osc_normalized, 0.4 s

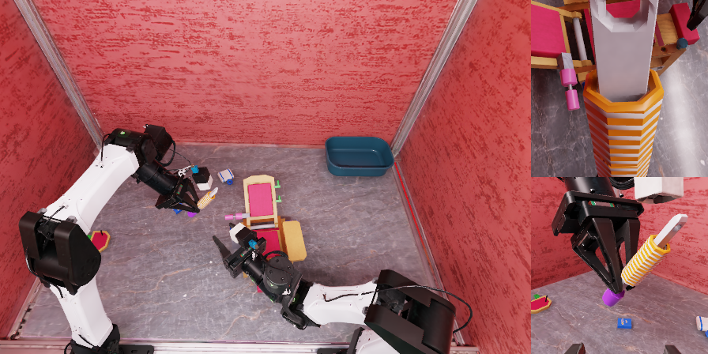R 238 30 215, 70 71 6, 71 -71 3, 42. L 318 114 209, -13 -63 -77, -99 10 9, 12. Camera -117 -55 872, 63 -1 -78, 1 -100 2

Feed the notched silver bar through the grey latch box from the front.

[0.084, 0.001, 0.045, 0.124, 0.026, -0.228, 0.01, 0.107, -0.067, 0.110, -0.103, 0.225, 0.293, 1.00]
